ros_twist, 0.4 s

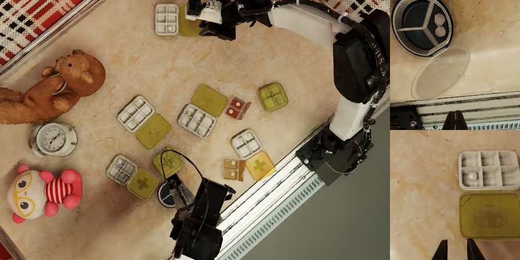R 470 -229 63, 41 50 -76, 76 -65 -2, 22. L 104 110 93, -1 2 -100, -14 -99 -2, 0. Camera 218 17 862, 7 -5 -100, -65 -76 0

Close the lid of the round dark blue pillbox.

right_twist: {linear: {x: 0.000, y: 0.000, z: 0.000}, angular: {x: 0.00, y: 0.00, z: 0.00}}
right_gripper: {position: 0.022}
left_twist: {linear: {x: 0.062, y: 0.050, z: 0.005}, angular: {x: 0.07, y: 0.04, z: -0.08}}
left_gripper: {position: 0.000}
